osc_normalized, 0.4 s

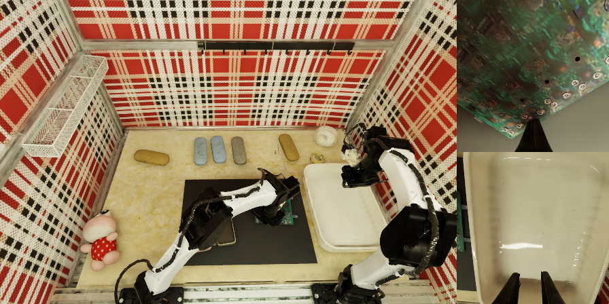R 314 -361 174, 16 2 -99, 9 -100 0, 20. L 248 -80 25, 1 -1 -100, -72 -70 0, 0. Camera -128 80 895, 64 -3 -77, -2 -100 1

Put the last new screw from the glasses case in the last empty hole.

[0.000, 0.000, 0.000, 0.000, 0.000, 0.000, 0.57, -0.002, -0.001, 0.000, -0.004, -0.002, 0.004, 1.00]
